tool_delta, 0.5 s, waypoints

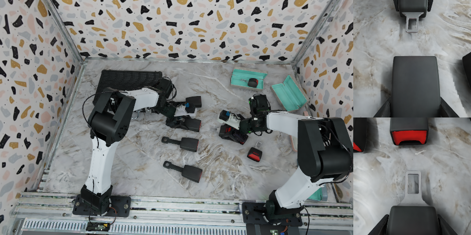R 211 803 401, -62 77 17, 29 2 96, 51. L 52 806 443, 75 62 -21, -25 -3 -97, 48. Camera 823, 0 86 51, 100 0 0

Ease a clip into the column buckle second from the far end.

R516499519501504496459 L473510508497489493457
